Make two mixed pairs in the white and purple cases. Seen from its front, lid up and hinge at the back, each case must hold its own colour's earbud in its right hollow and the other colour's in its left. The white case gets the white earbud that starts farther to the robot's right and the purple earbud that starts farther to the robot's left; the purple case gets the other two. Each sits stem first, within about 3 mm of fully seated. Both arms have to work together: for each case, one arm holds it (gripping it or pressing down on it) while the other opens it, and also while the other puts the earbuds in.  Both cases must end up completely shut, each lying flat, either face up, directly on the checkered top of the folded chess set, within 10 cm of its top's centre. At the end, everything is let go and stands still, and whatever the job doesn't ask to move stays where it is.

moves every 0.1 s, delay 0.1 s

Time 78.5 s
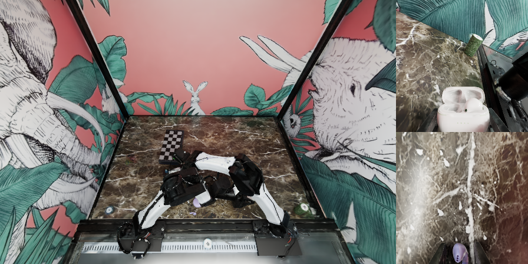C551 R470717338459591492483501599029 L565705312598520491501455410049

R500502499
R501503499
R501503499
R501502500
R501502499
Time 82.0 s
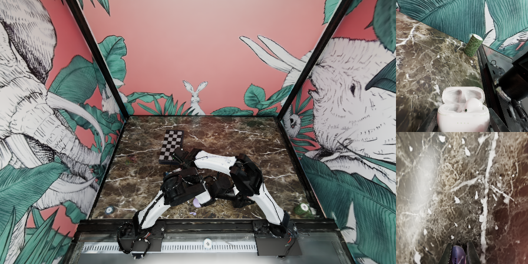C551 R474714335467593486472505596015 L565705312598520491501455410049

R510475505501471508500
R510477503500470508500
R512483501499469507500
R515485500499469506500
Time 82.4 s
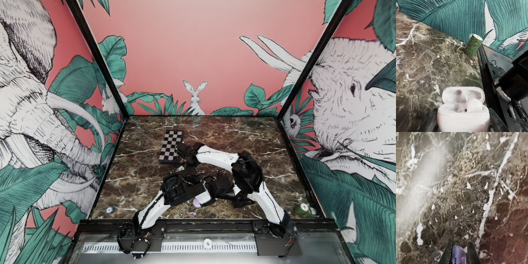C551 R478711337469593479452503587015 L565705312598520491501455410049

R515485499499469506500
R515484499499469507500
R515483499498469507500
R517484500498470506500
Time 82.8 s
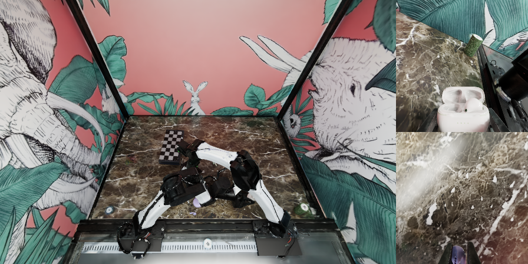C551 R483712337476593470429504570015 L565705312598520491501455410049

R516487500497472506500
R515490499497475505500
R511495499498482505500
R507498499498489505500
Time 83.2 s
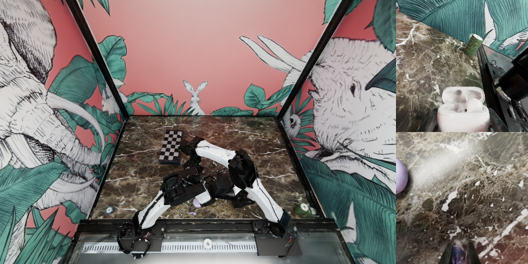C551 R488712338484592463413505549015 L565705312598520491501455410049

R504498501499493505500
R503500502499496504500
R500500504499498505500
R500501504500499505500
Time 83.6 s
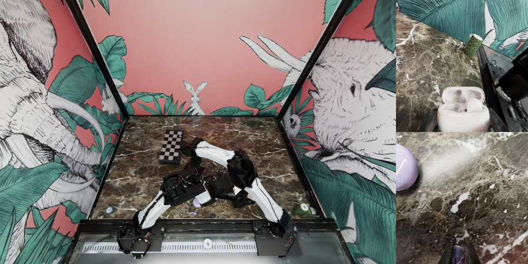C551 R490715336487591461409505540015 L565705312598520491501455410049

R499502504500500504500
R498501505500500505500
R497497506500500505500
R497497506500500505500
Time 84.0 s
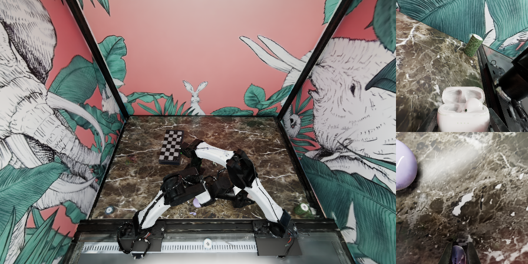C551 R491717336488591460409505540015 L565705312598520491501455410049

R497497506501500505500
R497497506501500505500
R497497506501500505500
R497497506501499504500
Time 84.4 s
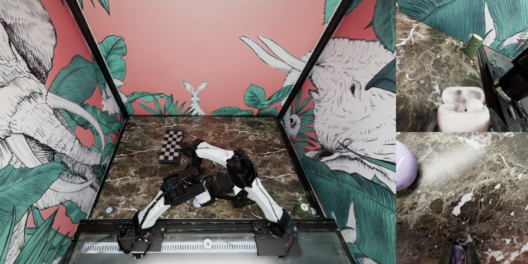C551 R491717336487590459409505541015 L565705312598520491501455410049

R497497506502499503500
R497497506502499503500
R497497506502499503500
R497497506502500503500
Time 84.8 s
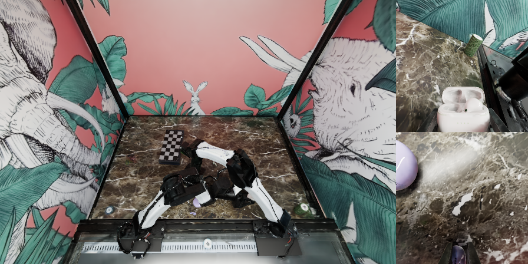C551 R491717336486590458409505540015 L565705312598520491501455410049

R498497506502500502500
R498497505
R499497504
R499497504
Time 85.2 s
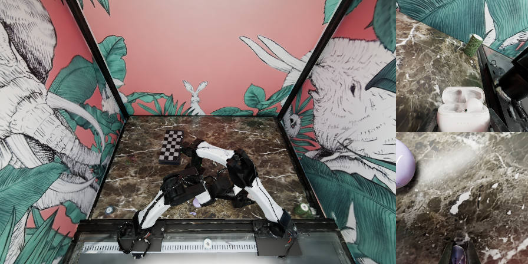C551 R490717337485590459408503540015 L565705312598520491501455410049

R500497503
R500497503
R500498502
R500497501
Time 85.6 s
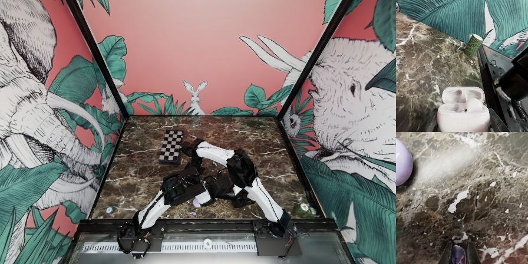C551 R490717337484590460408502540015 L565705312598520491501455410049

R501498500
R501498498
R501498498
R501497498
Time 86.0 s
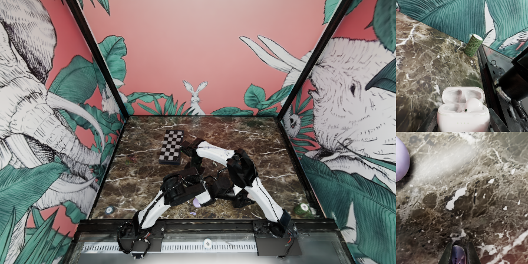C551 R490717338484591461408501540015 L565705312598520491501455410049

R501497497499500500518
R501498497499500500518
R501498497499500500511
R501498497
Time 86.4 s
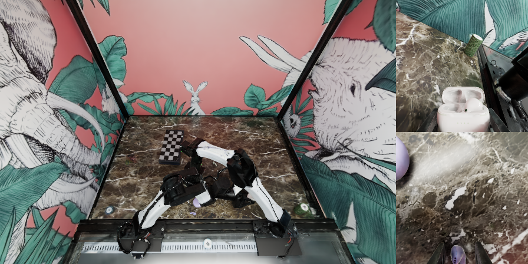C551 R490717338484591461408501540031 L565705312598520491501455410049

R501498497
R501498497
R501487497
R501476497
R500470498499504501500 L492496493502501500490
R497466500501507503500 L485491486504501500490
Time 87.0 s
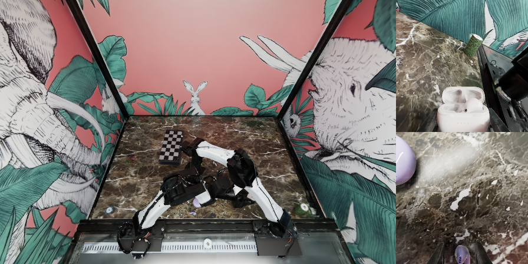C551 R490716337486590460408503540031 L565705312598520491501455410049

R497472500501512504500 L475486477506502500490
R497480499501516504500 L471474472509502498490
R496490500501518504500 L472463472511502494490
R492495503502520506500 L473462472512502493490
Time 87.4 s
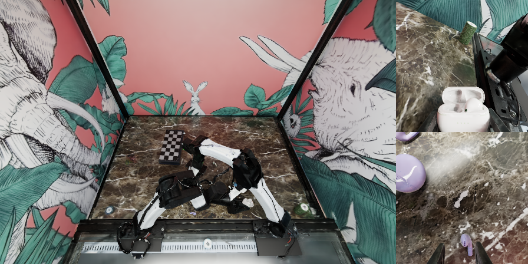C551 R492709336482591462412502548031 L557705304596525489501458409049

R488496505503521507500 L472468472513502494490
R487494507503522508500 L471473472513502496490
R485492509504522509500 L472477470513502496490
R484492508504522509500 L473479469514502496490
